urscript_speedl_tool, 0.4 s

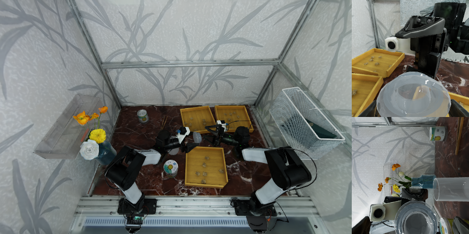R 151 693 459, -93 1 36, 0 100 -1, 93. L 81 702 428, 96 6 26, 26 -4 -96, 73. Camera 888, -3 76 64, 100 3 0

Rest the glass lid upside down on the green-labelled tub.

speedl(in_tool([0.000, 0.000, 0.000, 0.00, 0.00, 0.00]), a=5) # right
rq_move(0) # right
speedl(in_tool([0.000, -0.001, 0.001, 0.00, 0.00, -0.01]), a=5) # left
rq_move(69) # left
